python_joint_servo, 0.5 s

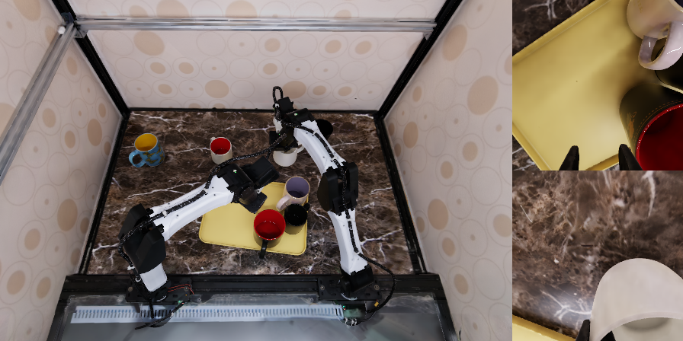R joints 22 140 134 -68 -5 16, 494 -86 97, 22 19 -96, 14 -98 -16, 8. L joints -51 102 88 -62 -4 -12, 252 11 152, 21 -15 -97, -62 -78 -2, 30. Camera -105 20 997, 48 -2 -87, -1 -100 2
right.servo_j([0.389, 2.445, 2.332, -1.178, -0.092, 0.275])
right.gripper.move(0.008)
left.servo_j([-0.895, 1.776, 1.537, -1.079, -0.073, -0.208])
left.gripper.move(0.030)

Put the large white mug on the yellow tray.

right.servo_j([0.406, 2.432, 2.353, -1.214, -0.090, 0.282])
right.gripper.move(0.000)
left.servo_j([-0.721, 1.856, 1.644, -1.127, -0.076, -0.202])
left.gripper.move(0.036)
